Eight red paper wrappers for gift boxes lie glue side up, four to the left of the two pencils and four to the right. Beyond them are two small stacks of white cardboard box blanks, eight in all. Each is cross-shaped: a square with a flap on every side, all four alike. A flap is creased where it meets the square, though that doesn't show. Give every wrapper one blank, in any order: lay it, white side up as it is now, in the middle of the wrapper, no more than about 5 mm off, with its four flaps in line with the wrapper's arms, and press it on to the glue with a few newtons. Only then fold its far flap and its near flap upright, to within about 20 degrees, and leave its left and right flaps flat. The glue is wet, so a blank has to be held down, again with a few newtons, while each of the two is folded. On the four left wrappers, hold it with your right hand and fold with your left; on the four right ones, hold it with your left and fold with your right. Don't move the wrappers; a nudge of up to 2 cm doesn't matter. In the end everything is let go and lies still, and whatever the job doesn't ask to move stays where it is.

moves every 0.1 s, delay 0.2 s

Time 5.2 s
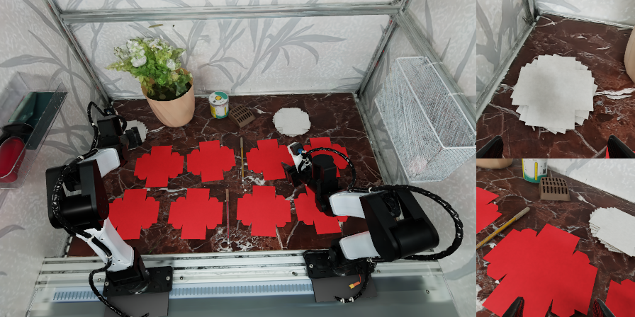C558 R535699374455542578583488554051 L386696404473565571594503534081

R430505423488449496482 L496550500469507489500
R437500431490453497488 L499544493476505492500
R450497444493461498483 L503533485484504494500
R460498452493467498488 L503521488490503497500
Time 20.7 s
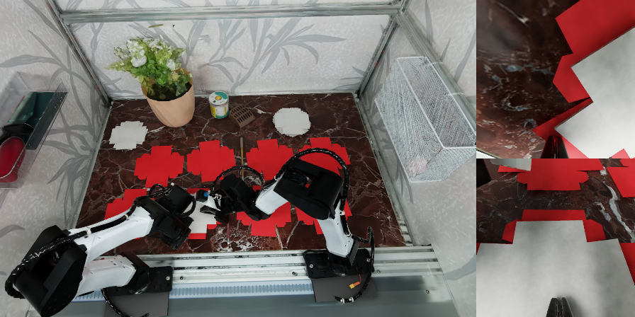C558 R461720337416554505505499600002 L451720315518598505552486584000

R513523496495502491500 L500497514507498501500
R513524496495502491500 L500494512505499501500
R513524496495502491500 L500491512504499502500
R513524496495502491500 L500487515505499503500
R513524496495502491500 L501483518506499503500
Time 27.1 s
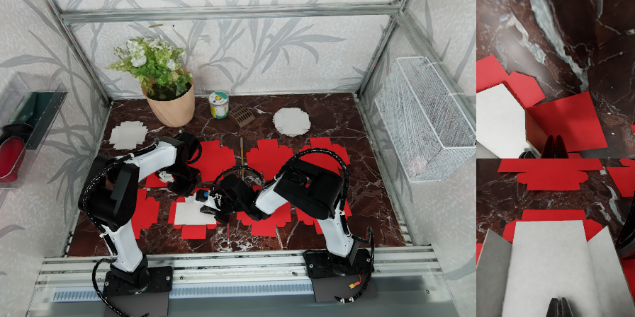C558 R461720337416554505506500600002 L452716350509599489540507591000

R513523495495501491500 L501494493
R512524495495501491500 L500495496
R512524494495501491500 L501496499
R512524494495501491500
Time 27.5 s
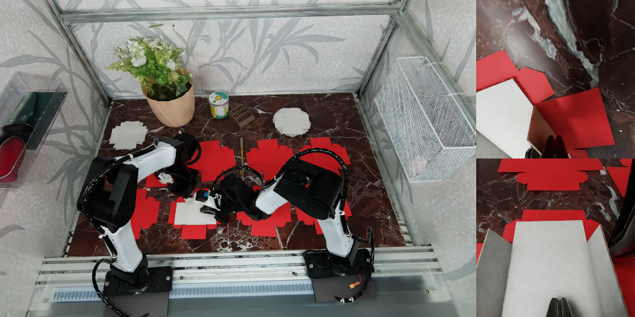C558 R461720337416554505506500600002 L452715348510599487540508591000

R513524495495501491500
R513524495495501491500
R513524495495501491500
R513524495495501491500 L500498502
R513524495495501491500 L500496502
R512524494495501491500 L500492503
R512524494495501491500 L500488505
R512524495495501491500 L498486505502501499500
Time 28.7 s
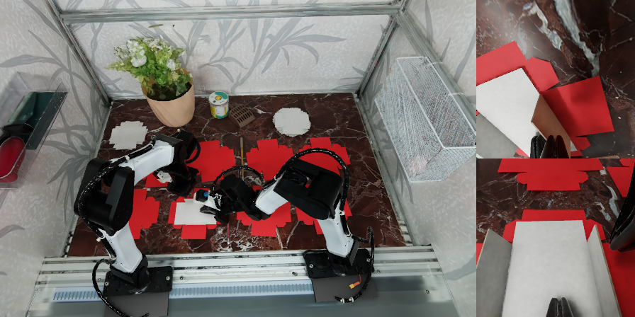C558 R461720337416554505506500600002 L452711347512598487541507591000

R512524495495501491500 L492498473519510485500
R512524494495501491500 L498498475517509487500
R512524494495501491500 L502498474513507490500
R513524495495501491500 L503499474509505494500
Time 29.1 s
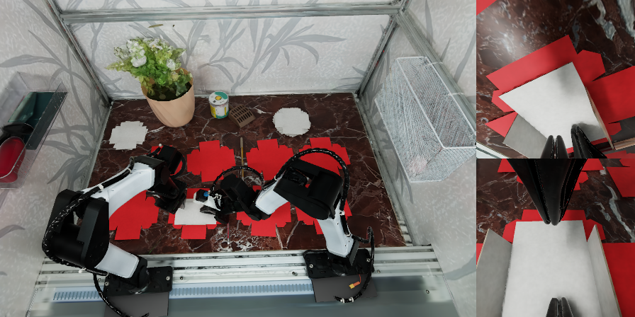C558 R461720337416554505506500600002 L447710334522598497545492589000

R513524495495501491500 L502500472506503497500
R513524495495501491500 L506501474504502498500
R513524495495501491500 L509501477
R513524495495501491500 L511501486
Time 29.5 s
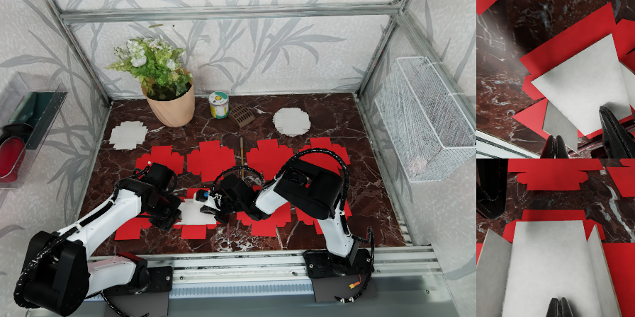C558 R461720337416554505506500600002 L446709324528596505549481585000

R513524495495501491500 L511502493
R512524494495501491500 L507502500499497501500
R512524494495501491500 L503503503500497501500
R512524494495501491500 L500503505501497501500
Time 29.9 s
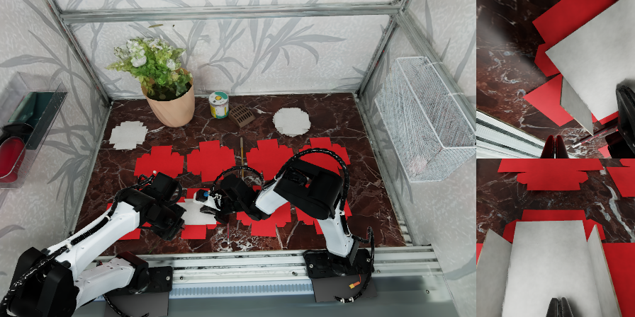C558 R461720337416554505506500600002 L450709317530595505551480584000

R513524495495501491500 L500503506
R513524495495501491500 L500502506
R513524495495501491500 L500502506
R513524495495501491500 L500503505
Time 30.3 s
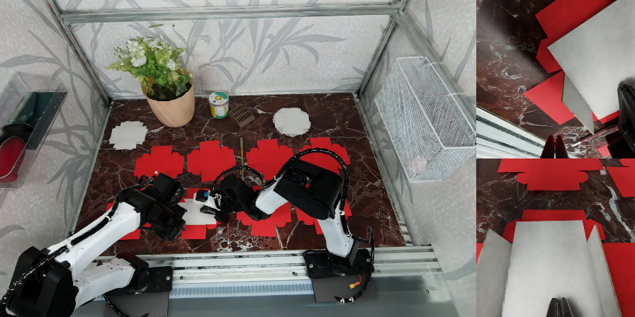C558 R461720337416554505506500600002 L450709317529595504549481585000

R513524495495501491500 L500503504
R512524495495501491500 L500507503
R512524494495501491500 L500510501
R513524494495501491500 L500513500
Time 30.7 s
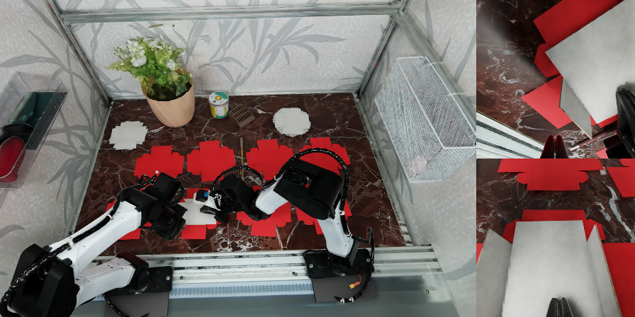C558 R461720337416554505506500600002 L450709318528596505549481585000

R513524495495501491500 L501513501
R513524495495501491500 L501509502
R513524495495501491500 L502506502
R512524494495501491500 L501502502
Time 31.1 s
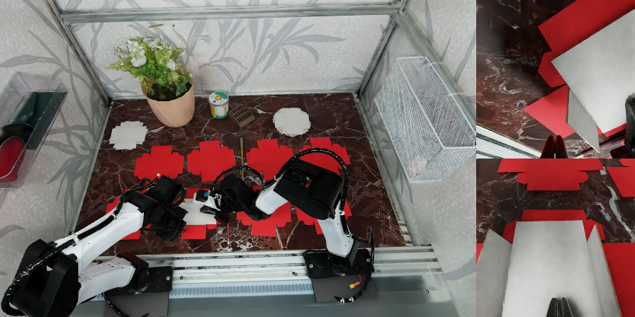C558 R461720337416554505506500600002 L450713318528596505549482585000

R512524494495501491500 L501501501
R513524495495501491500
R513524496495502491500
R513524495495501491500
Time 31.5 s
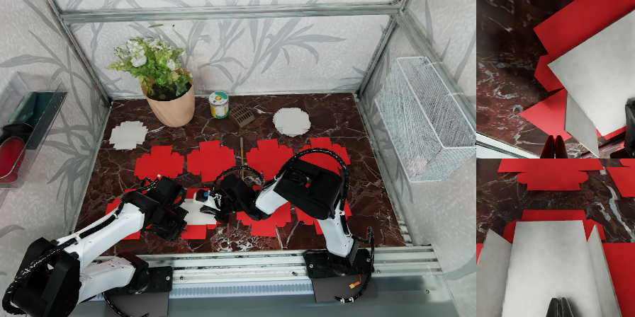C558 R461720337416554505506500600002 L450714318528596506549481585000

R513524495495501491500
R513524495495501491500
R512524495495501491500
R512524494495501491500
R512524494495501491500 L500500506503501500500
R513524495495501491500 L500499511506501501500
R513524495495501491500 L500499512506501501500
R513524495495501491500 L500499510505501501500
R513524495495501491500 L500499508504501501500
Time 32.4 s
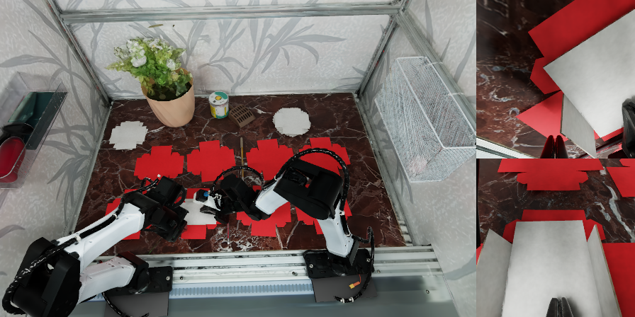C558 R461720337416554505506500600002 L450714319528596508548479585000

R513524495495501491500 L500498509505501501500
R512524495495501491500 L500498508504501501500
R512524494495501491500 L500498507504501500500
R512524494495501491500 L500498505
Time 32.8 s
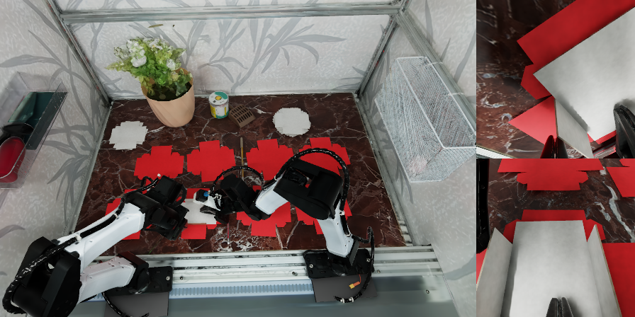C558 R461720337416553505506500600001 L450714321527596511548477584000

R513524495495501491500 L500498503502501500500
R513524495495501491500 L500498502
R513524495495501491500 L500498502
R513524494495501491500 L500498502
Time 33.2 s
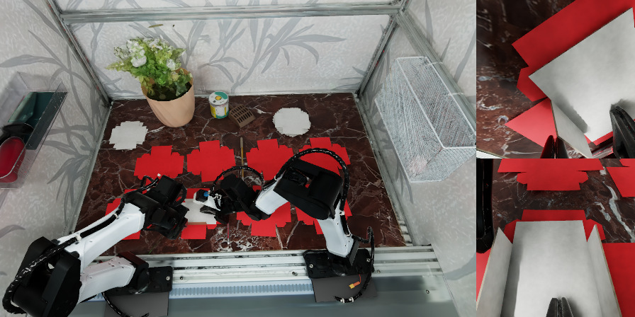C558 R461720337416553505506500600001 L450714322527596512548476584000

R513524495495501491500 L500498502
R513524495495501491500 L500499502
R513524495495501491500 L500499502
R512524494495501491500 L501498501
R512524494495501491500
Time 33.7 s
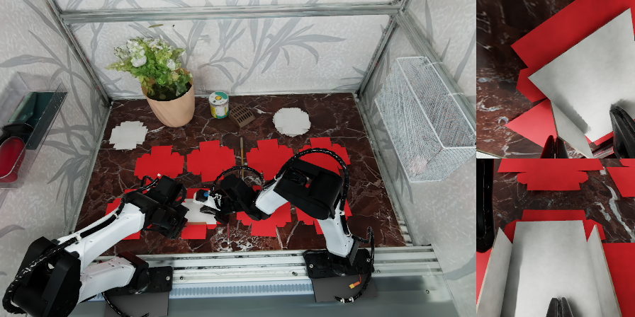C558 R461720337416553505506500600001 L450714322527596512549475584000

R513524495495501491500
R513524495495501491500
R513524495495501491500
R512524494495501491500
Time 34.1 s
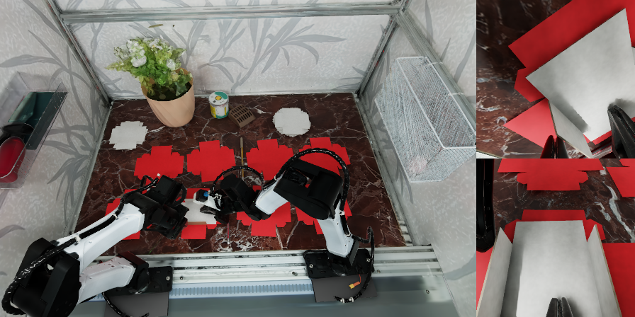C558 R461720337416553505506500600001 L450714322527595513549475583000

R505507498498500497500 L498491500
R497490502502500503500 L496482499
R494469504504499508500 L496475498
R492448506506499513500 L495472497
R496433506507499514500 L492481500498502501500
R499421505507499515500 L489490503497503503500
R501426502504499512500 L483497514499507505500
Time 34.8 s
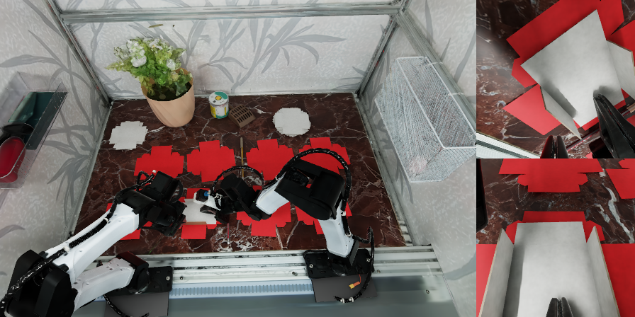C558 R461717337415552505506499600001 L450707323528595516549472582000

R503441497501499507500 L479499524500510506500
R499468491497499499500 L471499539503514508515
R494485488495499494500 L466499549506518509515
R490492491495500493500 L460499559508523511527
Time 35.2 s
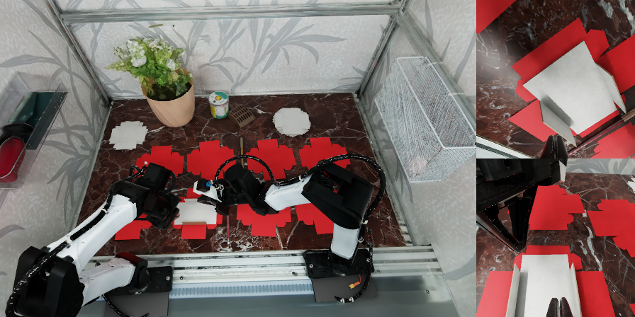C558 R462700338411545508507496600001 L443705329524596515552475581002

R488491492497500495500 L455499566510526513516
R491488498 L450499574511528515524
R493487501 L446499578512529516516
R493485503501501503500 L442500580513530517524
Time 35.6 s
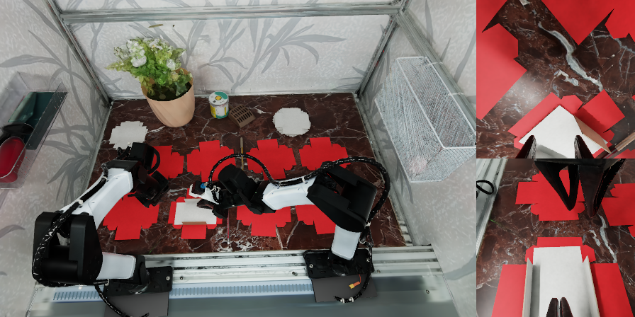C558 R461702334416555504506501600001 L430705347517597516566477571033

R491483504502500505500 L439501581513530517516
R490481504502500506500 L438504579512530517524
R490480504502500506500 L439506579512529517516
R491482503502500506500 L442509574511528517509
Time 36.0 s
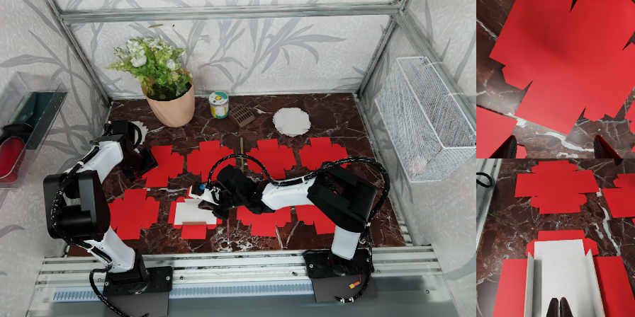C558 R462703334418558504507502600001 L411706371507597525584481550063

R493485502502500505500 L444511570510526516500
R496489500502499504500 L450512562509524514500
R497491500502499503500 L454513557508521513500
R498492501 L463514545506518510500
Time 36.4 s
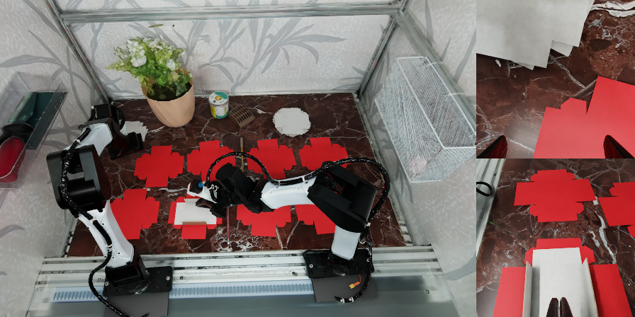C558 R460701335417555505507502600001 L392708394500594534596490527075

R498493500 L471514537505515508500
R499494500 L482513524504511505500
R500496499 L490512515503507503500
R500497499 L495510509502504501500
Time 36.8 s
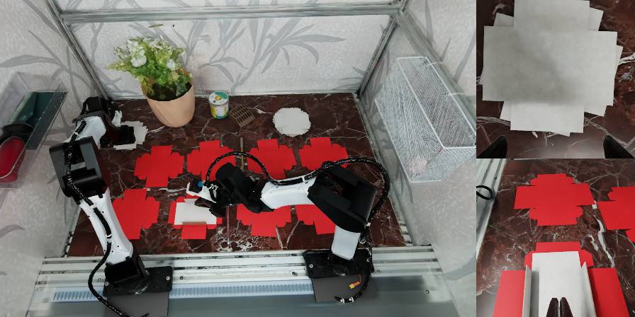C558 R459699335416554505507501600001 L380711407496592539599500512075

R500498499 L497508508502503500500
L497508507
L498508507
L498509507
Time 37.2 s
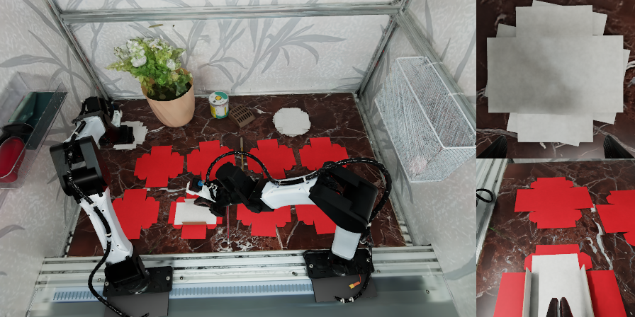C558 R459698335415553506507500600001 L379712409495591540600502507075

L498509506
L498508505
L499503504
L500498504
